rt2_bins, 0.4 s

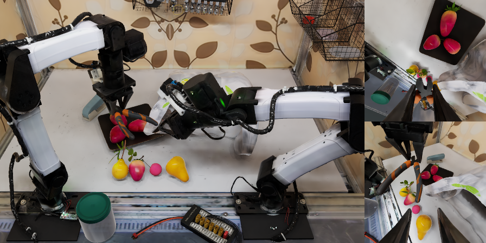R 139 -16 193, 47 70 -54, 83 -55 1, 45. L 199 133 195, 3 5 -100, 70 -71 -2, 29. Camera -521 -55 756, 76 0 -65, 0 -100 0

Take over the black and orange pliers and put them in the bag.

0 127 128 127 127 128 128 131 128 128 128 128 128 128 255
